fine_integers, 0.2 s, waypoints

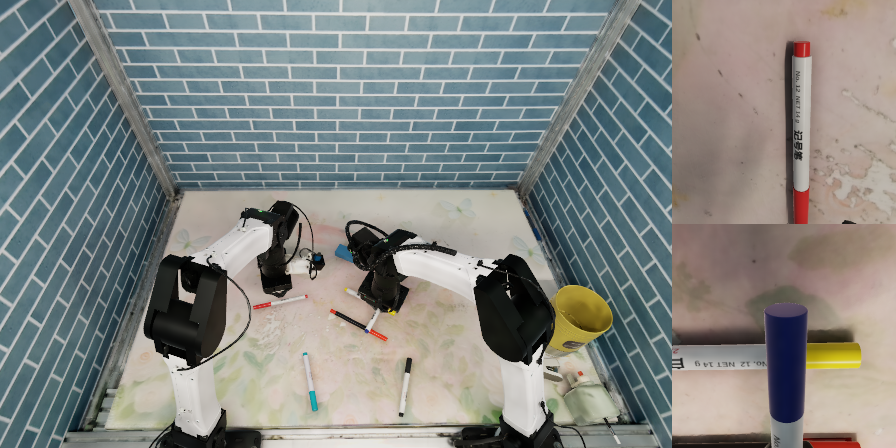R 295 -58 54, 0 1 -100, -52 -86 -1, 10. L 344 189 76, 2 0 -100, -98 -21 -2, 39. Camera -117 61 880, 63 -2 -77, -1 -100 1
29474,-5802,5368,-30182,8393,31,1033,34375,18894,7627,-24381,19626,-273,3866

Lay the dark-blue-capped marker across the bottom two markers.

29027,-5309,3120,-30229,8429,104,360,33490,19142,1458,-24595,19538,114,3920
